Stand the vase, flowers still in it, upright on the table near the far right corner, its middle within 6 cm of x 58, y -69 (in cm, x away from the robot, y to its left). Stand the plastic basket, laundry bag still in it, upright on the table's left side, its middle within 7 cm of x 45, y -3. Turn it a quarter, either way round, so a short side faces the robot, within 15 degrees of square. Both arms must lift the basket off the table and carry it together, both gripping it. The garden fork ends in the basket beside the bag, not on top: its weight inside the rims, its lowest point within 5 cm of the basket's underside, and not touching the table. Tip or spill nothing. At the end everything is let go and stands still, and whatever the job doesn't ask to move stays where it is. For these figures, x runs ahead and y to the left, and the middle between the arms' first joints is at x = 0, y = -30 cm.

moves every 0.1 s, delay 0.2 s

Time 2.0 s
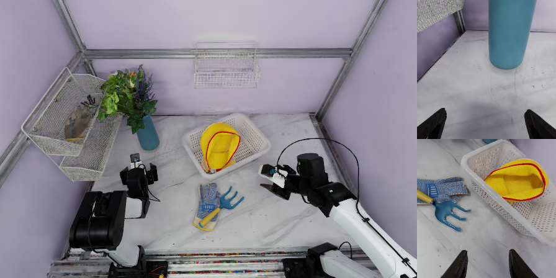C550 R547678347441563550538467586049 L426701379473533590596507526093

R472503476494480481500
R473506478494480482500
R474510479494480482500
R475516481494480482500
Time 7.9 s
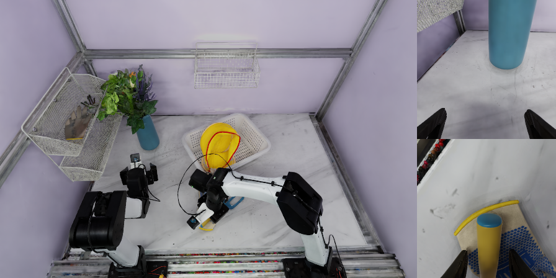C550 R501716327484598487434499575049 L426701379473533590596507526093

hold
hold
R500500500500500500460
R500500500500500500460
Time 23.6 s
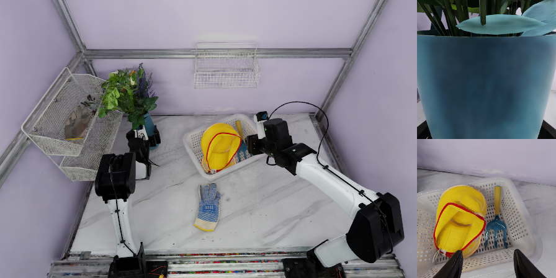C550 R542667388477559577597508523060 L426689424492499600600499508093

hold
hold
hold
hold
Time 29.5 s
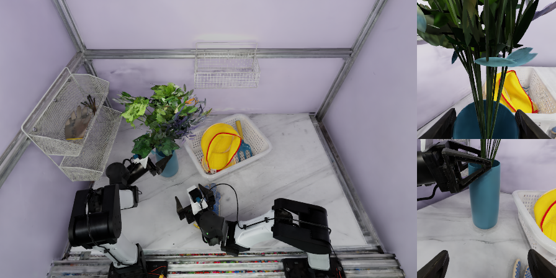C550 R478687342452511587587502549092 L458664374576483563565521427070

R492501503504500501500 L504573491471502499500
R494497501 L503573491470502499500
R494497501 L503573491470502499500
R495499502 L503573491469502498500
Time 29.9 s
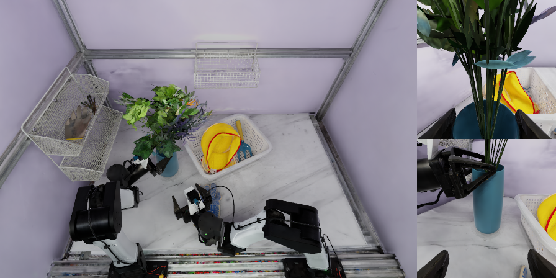C550 R476687342451506587587502549092 L458665373576481562565523428071

R495500502 L503573491469502498500
R496501501 L503573491469502498500
R497502500 L503573491469502498500
R498501500 L503573491469502498500
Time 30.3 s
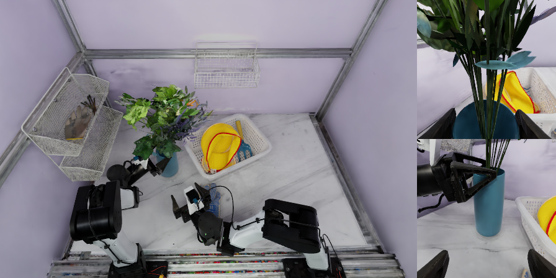C550 R475686342451504587587503549092 L458665373576481562565524428071

L503573492469502498500
L503573492468502498500
L503573492468502498500
L503573492468502498500
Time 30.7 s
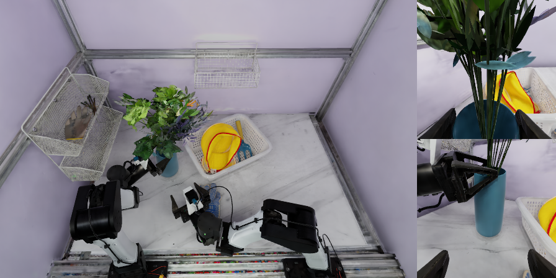C550 R474687343451504587587502549092 L458665373576481562565524428071

L500500500500500500500
hold
L500507501
L500509500496500500500
L500509499496500500500
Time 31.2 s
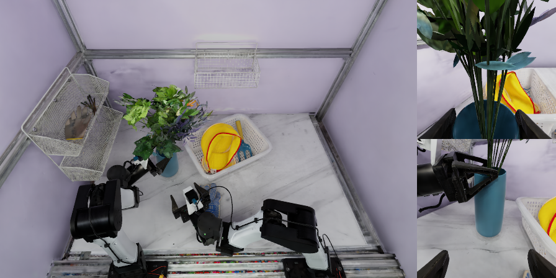C550 R474687343451504587587502549092 L458665373576480562565524428071

L500509500496500500500
L500509500496500500500
L500509500496500500500
L500509500496500500500
L500509500496500500500
L500508499
L500508499
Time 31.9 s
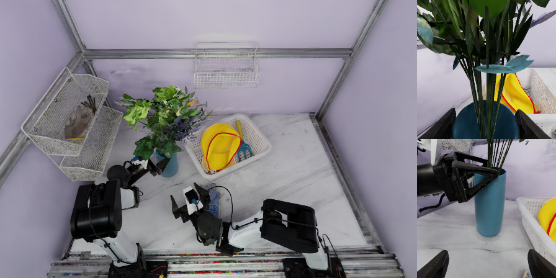C550 R474687343451504587587502549092 L458665373576480562565524428071

L500508499
L500507500
L500507500
L500507500
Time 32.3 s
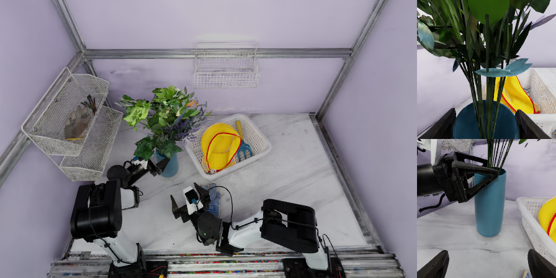C550 R474687343451504587587502549092 L458665373576480562565524428071

L500507500
L500507500
L500507499
R498500503 L499508501497500500500
R497501505 L498508503496500499500
R492503512500502500500 L495508507493500497500
R490506518 L493508511491500496500
R487507522501503499500 L490509515489500495500
R487508524501503498500 L489510517488500494500
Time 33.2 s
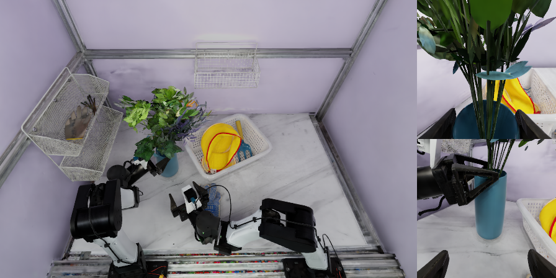C550 R472686344452503588588503548092 L458665374576480562565523428071

R486507522501502498500 L489511516488500494500
R487507520501502498500 L490511515488500494500
R490506515 L492511512490500495500
R491506512 L493511510491501496500
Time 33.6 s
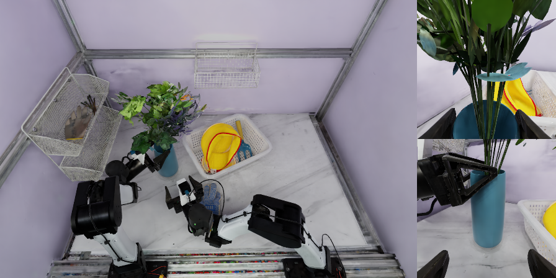C550 R468688352456502590590504544092 L455665378575481564567514427071

R493506510500500497500 L494510508492501496500
R493505510 L495510507492501497500
R494506509500501497500 L497510505493501497500
R495506508 L497510505493502498500
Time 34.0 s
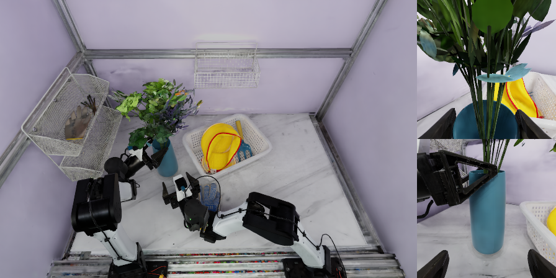C550 R465688356457501590590504543092 L453665382573482566567507427071

R495507508 L497510505494502497500
R496506508 L497510505493502497500
R497505507 L498509502495502498500
R498505504 L500509500496502499500
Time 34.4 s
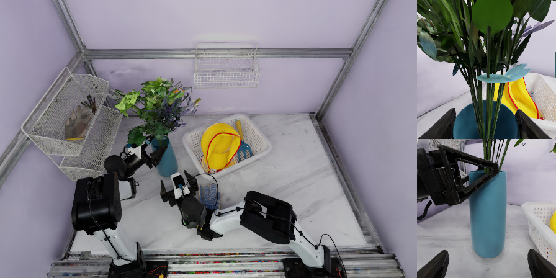C550 R463689359458501591591503542092 L452665383573483567568503427071

R499504502 L500509500496502499500
R499504501 L500509500496502499500
R499504501 L500509500496502499500
R499504501 L500509500496502499500
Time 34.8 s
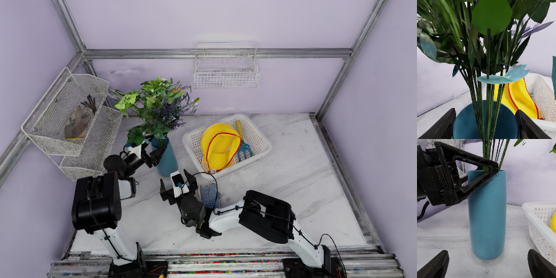C550 R463689360458502591591503542092 L452665384573483567568502427071

R500503501 L500509500496502499500
R500502501 L500509500496502499500
L500509500496502499500
L500509500496502499500
L500509500496502499500
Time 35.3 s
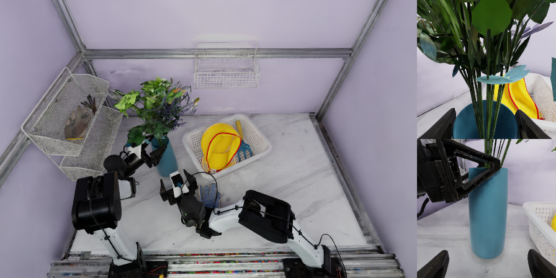C550 R463690360458502591591501542092 L452665384573483567568502427071

L500509500496502499500
L500509500496502499500
L500509500496502499500
L500509500496502499523
L500509500496502499523
L500504500498502499515
L501488499505501501500
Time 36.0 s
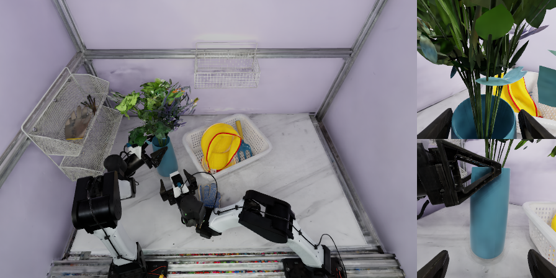C550 R463690360458503591591501542092 L451669384573486567567497426085

L501483498507500501500
L500483499507500501500
L496485496506497502500
L492487492503495503500
